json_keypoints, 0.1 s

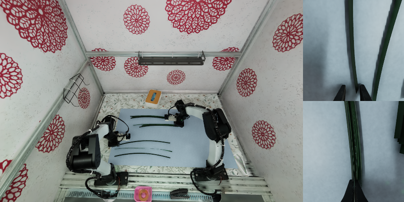R 348 -142 24, 4 25 -97, 98 -20 -1, 0. L 219 295 19, 1 -14 -99, -99 -10 1, 22. Camera -155 46 901, 66 -1 -75, -4 -100 -2
{"right": {"points": [343.2, -172.5, 140.5, 338.0, -140.4, 24.6, 357.7, -144.3, 24.3]}, "left": {"points": [218.4, 311.9, 138.2, 198.2, 293.1, 19.5, 240.3, 297.3, 19.2]}}

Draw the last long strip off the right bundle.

{"right": {"points": [343.2, -172.3, 140.7, 337.9, -140.4, 24.8, 357.5, -144.3, 24.5]}, "left": {"points": [218.5, 305.7, 164.7, 205.1, 285.8, 45.3, 246.8, 290.1, 47.2]}}
